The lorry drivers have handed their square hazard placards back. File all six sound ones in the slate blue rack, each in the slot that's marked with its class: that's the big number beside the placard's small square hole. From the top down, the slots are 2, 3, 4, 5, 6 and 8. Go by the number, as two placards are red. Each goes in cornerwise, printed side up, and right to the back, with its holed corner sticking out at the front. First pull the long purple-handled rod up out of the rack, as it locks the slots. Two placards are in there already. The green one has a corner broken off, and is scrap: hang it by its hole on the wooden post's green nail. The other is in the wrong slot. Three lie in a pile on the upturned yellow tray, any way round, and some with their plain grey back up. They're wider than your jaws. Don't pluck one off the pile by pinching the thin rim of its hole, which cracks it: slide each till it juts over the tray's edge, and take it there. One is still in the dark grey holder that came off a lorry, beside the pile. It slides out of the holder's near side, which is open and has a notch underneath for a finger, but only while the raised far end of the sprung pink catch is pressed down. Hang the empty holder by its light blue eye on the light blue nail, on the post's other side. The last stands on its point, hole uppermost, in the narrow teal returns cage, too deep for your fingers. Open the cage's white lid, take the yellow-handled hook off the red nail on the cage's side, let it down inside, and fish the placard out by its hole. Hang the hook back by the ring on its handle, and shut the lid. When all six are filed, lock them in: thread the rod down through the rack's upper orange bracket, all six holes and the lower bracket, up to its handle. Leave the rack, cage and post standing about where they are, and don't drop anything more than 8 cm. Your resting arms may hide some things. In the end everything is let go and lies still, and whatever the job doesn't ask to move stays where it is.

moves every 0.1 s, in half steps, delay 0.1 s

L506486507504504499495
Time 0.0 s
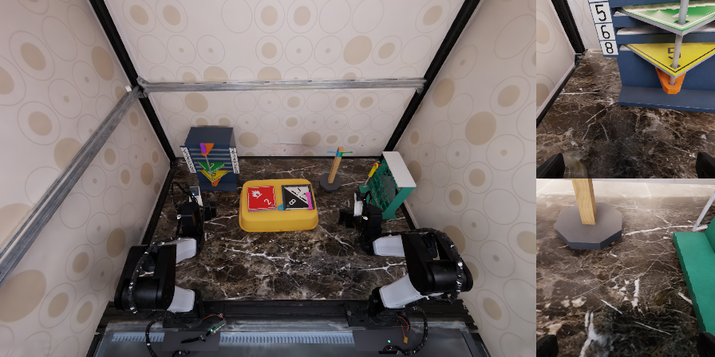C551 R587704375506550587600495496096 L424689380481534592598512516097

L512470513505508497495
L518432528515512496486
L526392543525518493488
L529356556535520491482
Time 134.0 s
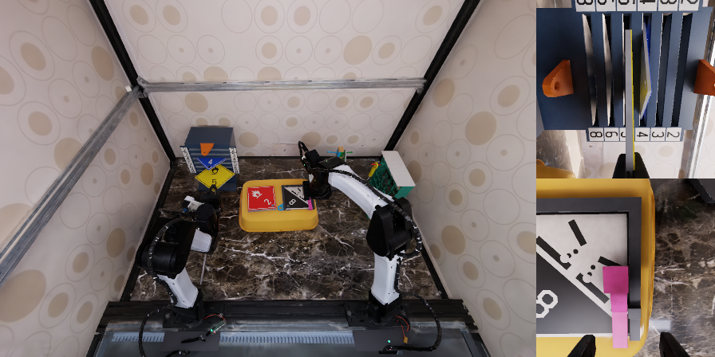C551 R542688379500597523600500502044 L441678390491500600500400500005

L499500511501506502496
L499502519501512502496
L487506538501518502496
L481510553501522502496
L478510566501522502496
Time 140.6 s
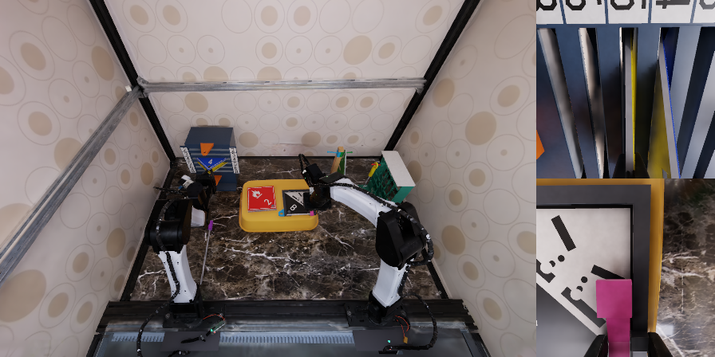C551 R542696371498596527600501503027 L434678414505499600500400499005

R500500446494502500500 L502506501
R502500462493502498500 L502504501
R502500475494504500500 L502504501
R503500479494504500500 L504506501
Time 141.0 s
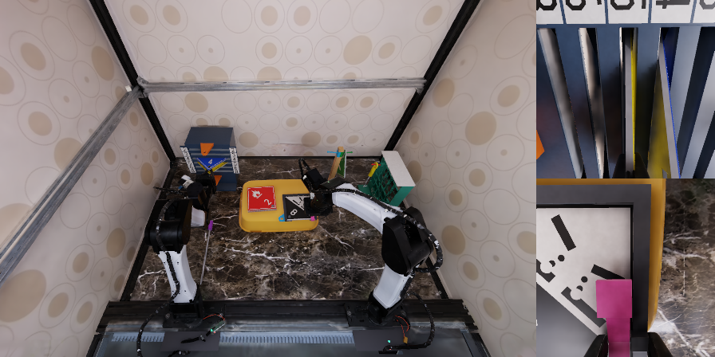C551 R542696367498596526600501503027 L434678414505499600500400499005

R503500479494504500500 L504506501
R503500479494502500500 L504506501
R501500481 L502504501
R502498483 L502506501
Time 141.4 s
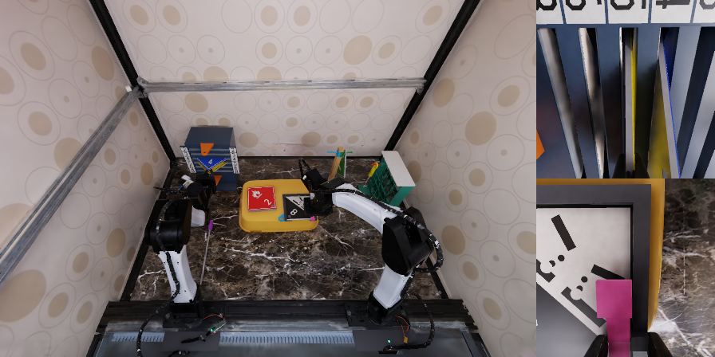C551 R542696366499597526600501502027 L434678414505499600500400499005

R503498487 L502506501
R502498491 L502506501
R503498495 L504506501
L504506501
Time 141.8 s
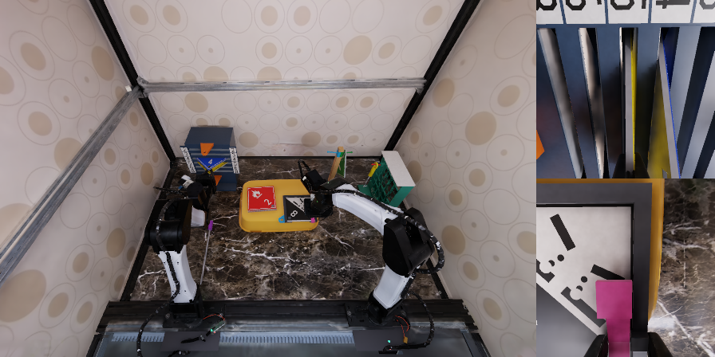C551 R542696365499597524600501501027 L434678414505499600500400499005

L504506501
L502504501
L502506501
L502506501
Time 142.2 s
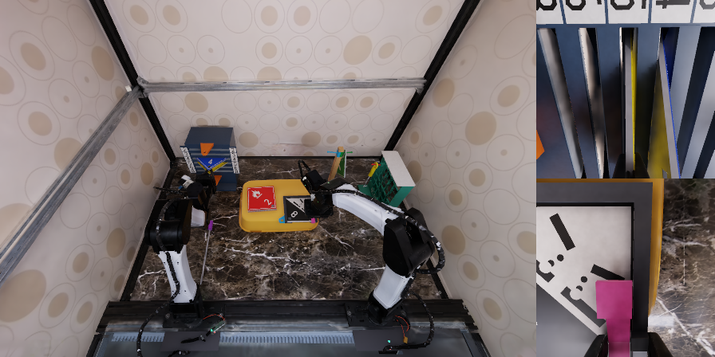C551 R542696364499597524600501501027 L434678414505499600500400499005

L504504501
L502506501
L502504501
L502504501
L504506501
R499500502502500499516 L504504501498500501514
R499498502502500499516 L504506501498500501513
R499498504502500499510 L502506499498500501510
R496496509 L498508499
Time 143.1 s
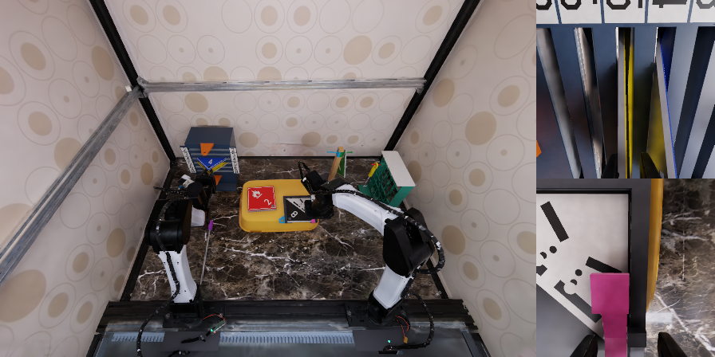C551 R543697363500598522600500502042 L434677414505498600500400498017

R494494510 L499512498
R494494510 L499510498
R496478507502496501500 L499508480
R497460503500492500500 L496506462498500501500
R493458512497466497487 L495504435499498504500
R491464519493444496487 L496488421504498507500
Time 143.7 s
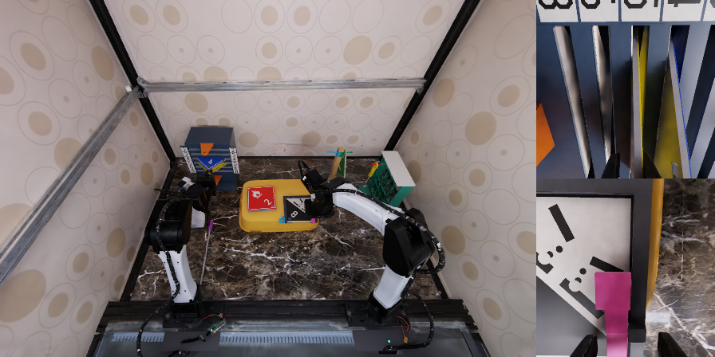C551 R542693364499597522600500507036 L435681410506501600500400501017

R491484521486428493480 L513482408507498535500
R493508520479420491487 L529480406509496564500
R495524522476420488484 L548478407511496590508
R493524520477420490490 L563472409514496608508
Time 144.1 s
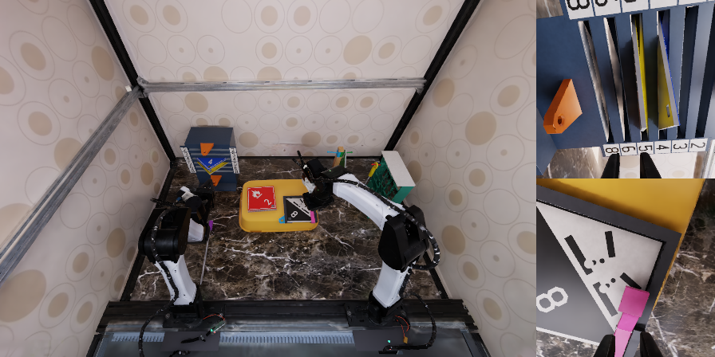C551 R540689369495598518591497541011 L439682395507503600521402501020

R494526516482438494489 L565470410517494618510
R495530512487456497495 L561476409517490620506
R499540502489476499500 L562482413518486622506
R499546502492488500500 L560488416518484622500
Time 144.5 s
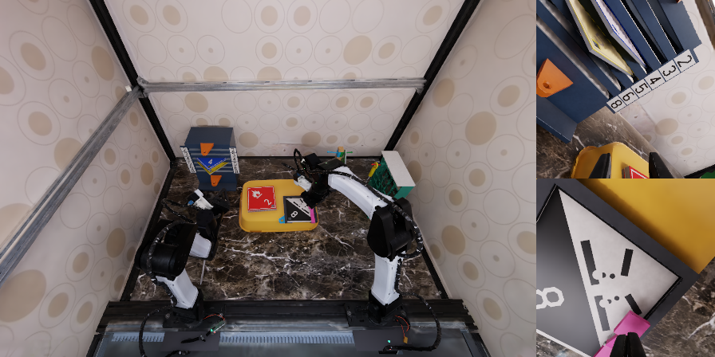C551 R539691372494599512578497563000 L454680381512501599569428492031

R501550502492496500500 L563494419518482622500
R501558498492498500500 L563498419518480622500
R501550498492500500500 L570502421517480620500
R500540500492500500500 L573512425515480620500
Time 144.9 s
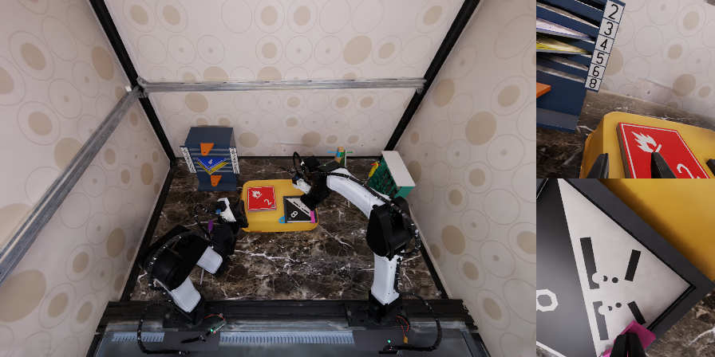C551 R539694372493599512577497564000 L473680368516498599596479484033

R502534499492500500500 L574526427512480623500
R501532498492500500500 L575526433514480623500
R501532498492502500500 L577520438518482622500
R501532498492502500500 L580522444517484620500
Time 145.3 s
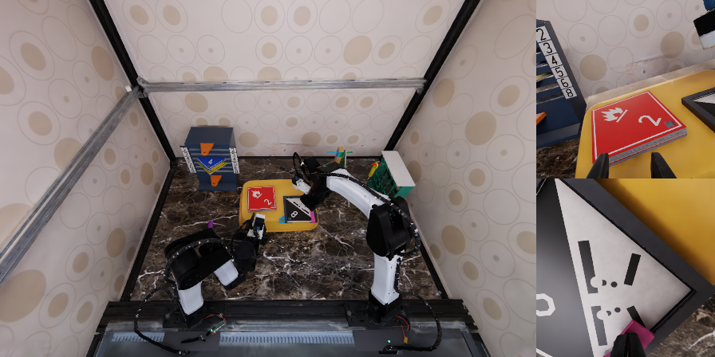C551 R539694373493599512576497565000 L492685355518501598591538483033

R501532496491502498500 L579526446519484619500
R503528495491502498500 L580530452520486621500
R502526491491500498500 L578538457520488621500
R503524489491500496500 L577540461520490621500
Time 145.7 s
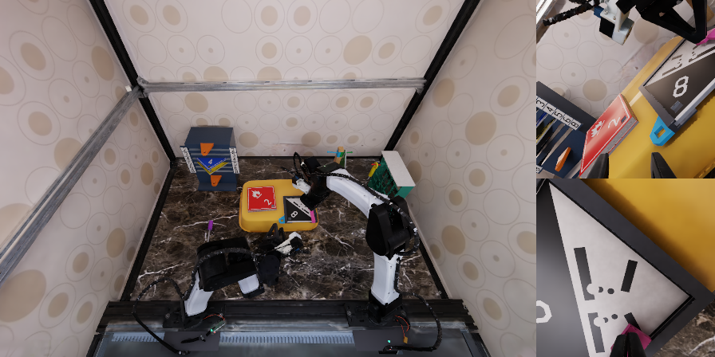C551 R539695374492599513577498564000 L510691347519501598554583489033

R503524489491500496500 L579538463520492615500
R505524486491500496500 L583538463519496611500
R503524487491500496500 L561528496512496577500
R505524486491500496500 L536516528508496547500
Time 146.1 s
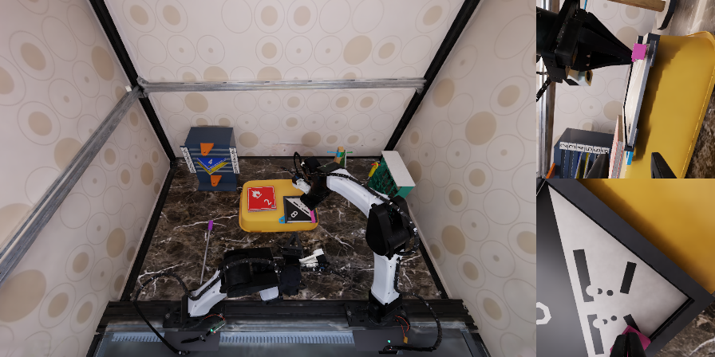C551 R539695374492599513577498564000 L526696341521500598509600498033

R505524486491500496500 L510508539504494524500
R505524486491500496500 L498506540502492514500
R505524486489500497500 L499508521501496510500
R505524486489500497500 L502508508500500508500
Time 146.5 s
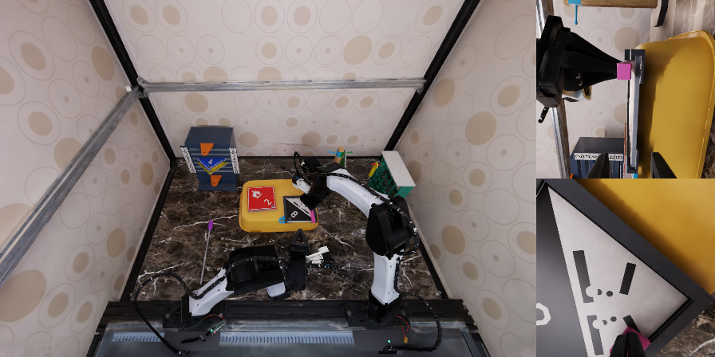C551 R539695374491599513577498564000 L527696347517499599503600501033

R504524484490500494500 L501508504498500507500
R505524486490500494500 L499508502498500507500
R505524486490500494500 L499506502
R505524486490500494500 L499504502
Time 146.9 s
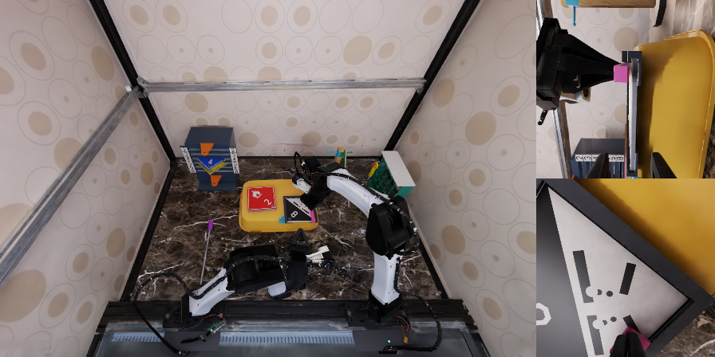C551 R539695374491599513577499564000 L528697347517499599501600501033

R505524486490500494500 L499502502
R505524486490500494500
R505524486490500494500
R505524486490500494500 L498496501
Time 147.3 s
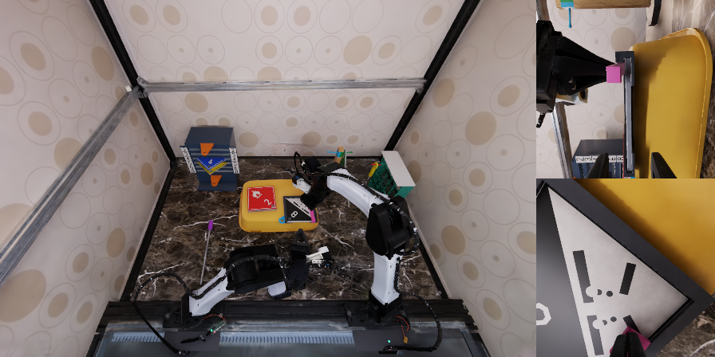C551 R539695374491599513577499564000 L528698347517500599498600500033

R505524486490500494500 L498496501
R505524486490500494500 L500494500
R505524486490500494500 L500494500
R505524486490500494500 L500494500
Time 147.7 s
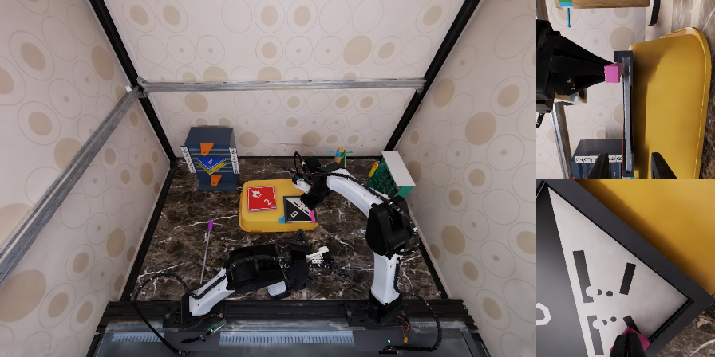C551 R539695374491599513577499564000 L528698347517500599498600500033

R505524486490500494500 L500494500
R505524486490500494500 L504496515
R505524486490500494500 L508496529502502499500
R505524486490500494500 L511496543
R505524486490500494500 L514498546
R505524486490500494500 L515504542
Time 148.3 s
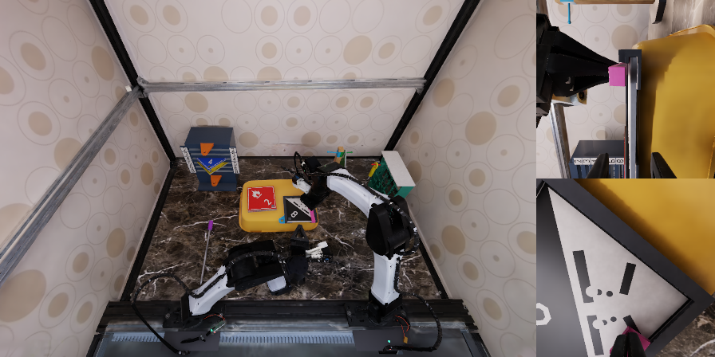C551 R539695374491599513577499564000 L528696353516499599501600501033

R505524486490500494500 L517510539499504504500
R505524486490500494500 L514518536499504504488
R505524486490500494500 L513522534499502504488
R504524484490500494500 L512524522499502504493
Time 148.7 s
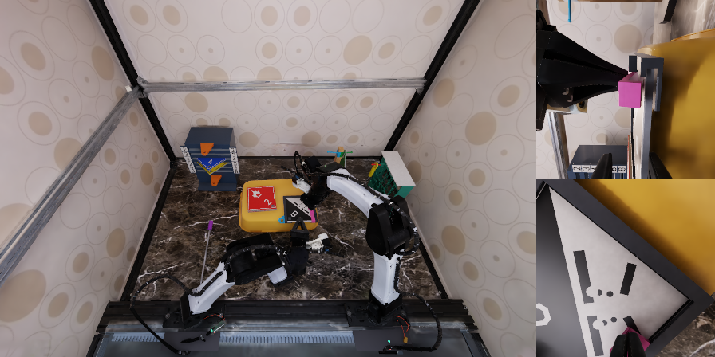C551 R539695374491599513577499564000 L528696359516499599500600501022

R504524484490500494500 L511516511
R506524482490500494500 L509516502499504502478
R506524482488500495500 L508516500499502502479
R506524482488500495500 L508506500501502498494
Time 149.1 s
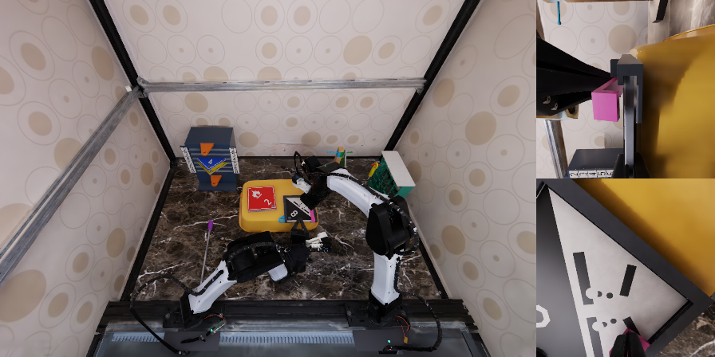C551 R539695374491599514577498564000 L529697361516501599499600499005

R506524482488500493500 L506502500
R506524482488500495500 L506502500
R506524482490500494500 L506502500
R504522484490500494500 L506500500
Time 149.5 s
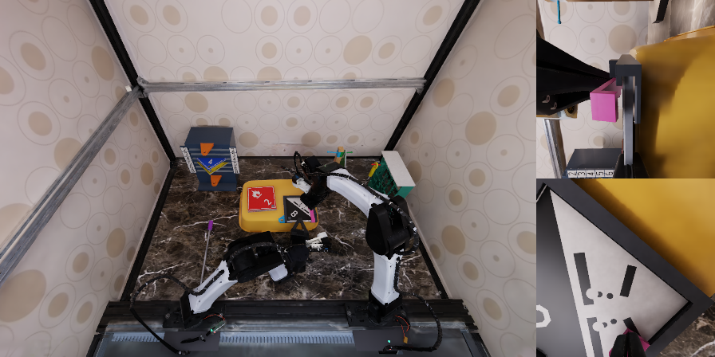C551 R539695375491599514577499564000 L529698361516500599500600500005

R506524482490500494500 L506500498
R505524480488500495500 L506500498
R505524480488500495500 L504500499
R505524480488498493500 L504500499
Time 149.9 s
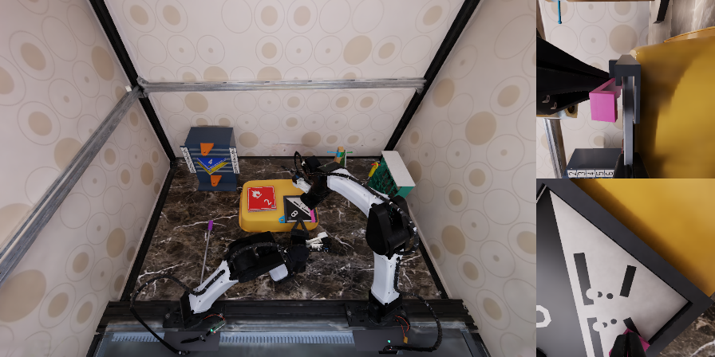C551 R539695375491599514577499564000 L529698361516500599499600500005

R505524480488498493500
R503524481488498495500
R504522482490498494500
R504522482490498494500
R504522482490498494500
R503522481490498494500
R503524481488498495500
R505524480488498495500
R505524480488498493500 L501500489
R503524481488498495500 L499502482
R503522481490498494500 L496502470502500499496
R504522482490498494500 L495502458
R503524481490498494500 L495504443
R505524480488500495500 L495504435
R505524480488500493500 L493504434
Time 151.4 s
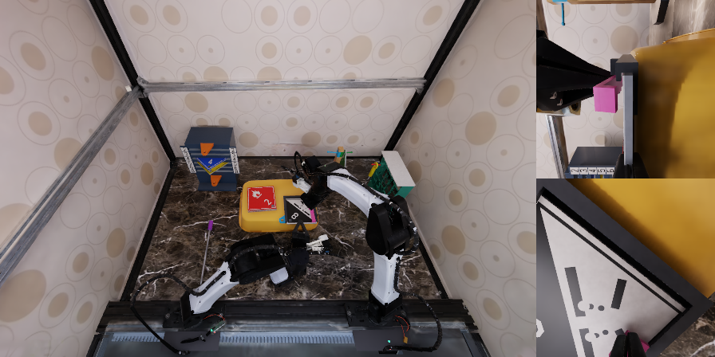C551 R539695375491599514577498564000 L530698356516499599500600501005

R505522480488498493500 L491504434
R503522481490498494500 L489504435
R504520482490500494500 L487504435
R504516484492500494500 L483506436498494501496
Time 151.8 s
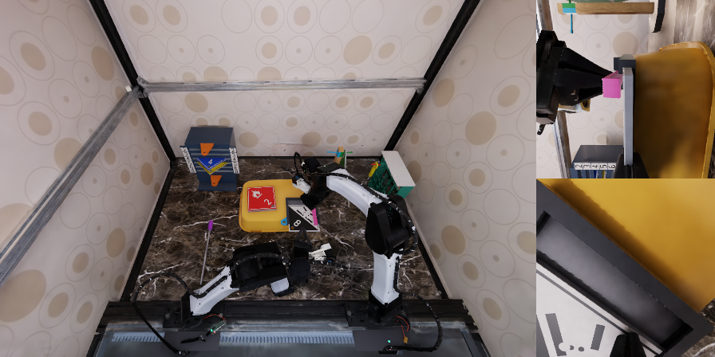C551 R539697373491599510577501564000 L531698348519498598500600502005

R504508493 L477506438498490501496
R506508500 L480504431498492501496
R506508509 L483504426498496501496
R507506519507502496500 L484504438
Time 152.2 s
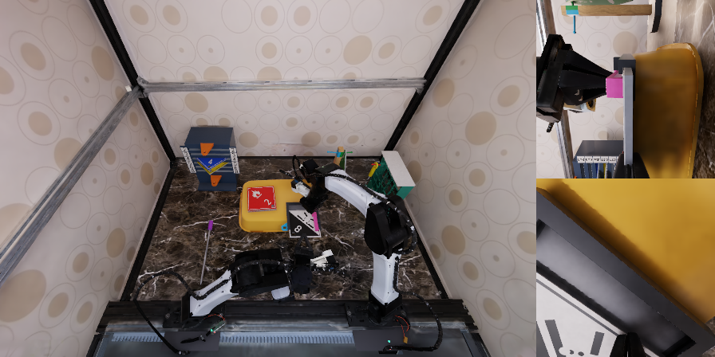C551 R538697368491600503576505565000 L531698342517498599500600502005

R508506529512504497500 L483504451
R508506539515504496500 L483502461
R507506544517504495500 L484502465
R507506544519504495500 L485502467
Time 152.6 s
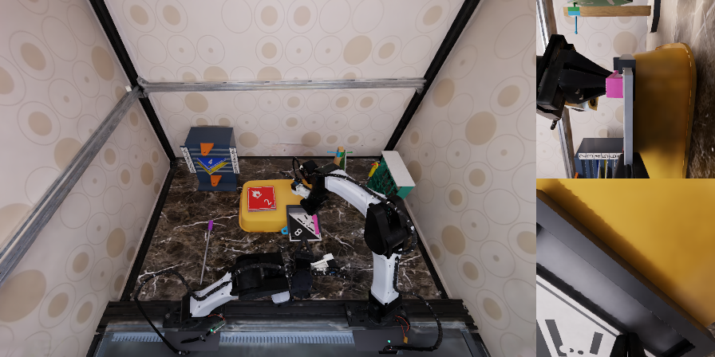C551 R538697366491600500576507565000 L531698340517498598500600502005

R507506544519504495500 L485502467
R507506544519504495500 L485502467
R507506544519504495500 L485502467
R507506544519504495500 L485502467
R507506544517504495500 L485502467
R507506544519504495500 L485502467
R507506544519504495500 L485502467
R507506544517504495500 L485502467
R506506552520504497500 L485502467
R504504563523504500500 L485502467
R500504572525504502500 L485502467
R499506581528504503500 L485502467
R497506590530504503500 L485502467
R494508595530502504500 L485502467
R494506597530502504500 L487502473
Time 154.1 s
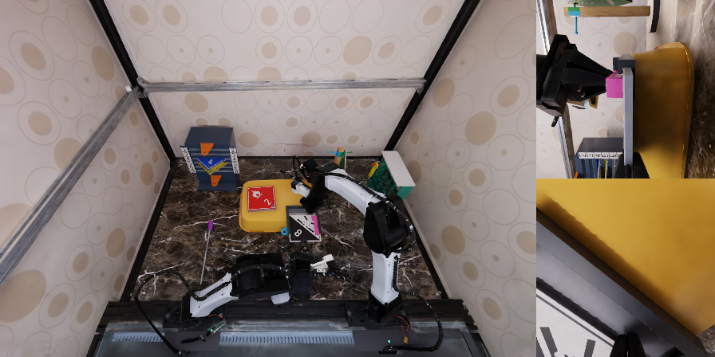C551 R538698370489599501576508565000 L531698337518498598500600502005

R493498591532502504500 L483502490
R491498598533504506500 L485502498
R491500606537506507500 L485502500498494501496
R492500603537506507500 L490502501
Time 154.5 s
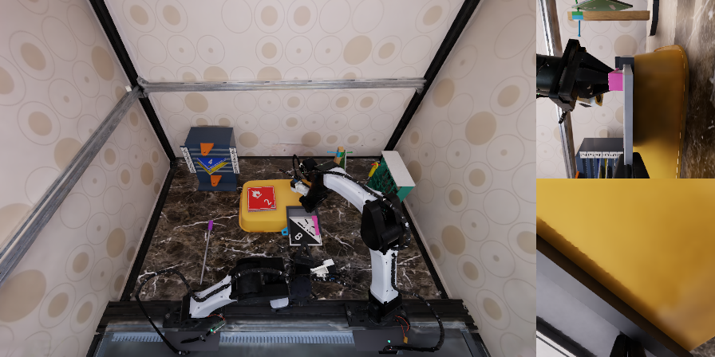C551 R537698371488599500575509565000 L530698336519498598500600502005

R495500599536506505500 L492502502
R496500594536506503500 L493502504
R496500594536506503500 L493502504
R499500589536506503500 L495502505
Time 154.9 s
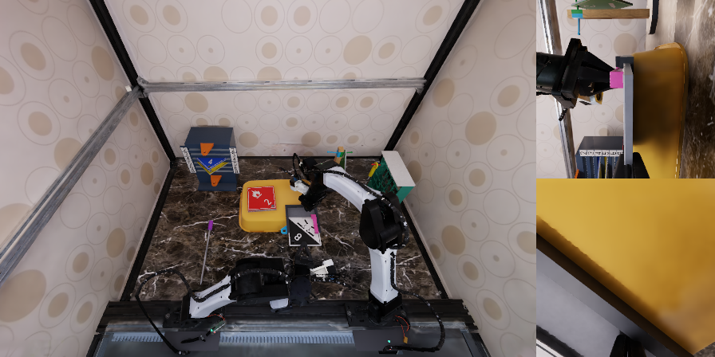C551 R536698372487599501575510565000 L530698335518499598500600502005

R499500589533506501500 L495502505
R498500587533506501500 L495502503
R500500587533506501500 L495502505
R502500584533506501500 L497502503
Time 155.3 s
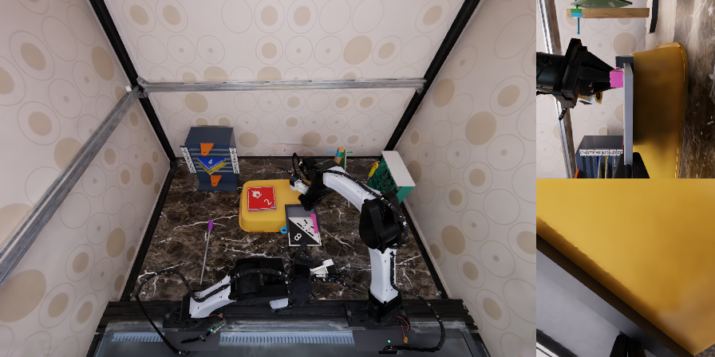C551 R536698373487599501575509565000 L530698335518499598500600501005

R502500584533506501500 L497502503
R502500584533506501500 L497502503
R502500584533506501500 L497502503
R502500584533506501500 L497502503
R502500584533506501500 L497502503
R502500584533506501500 L497502503
R502500584533506501500 L497502503
R502500584533506501500
R502500584533506501500
R500500500500500500500
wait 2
R503500505
R502496501
R504494501
R502492508
R502492516
R502492524
R502492531
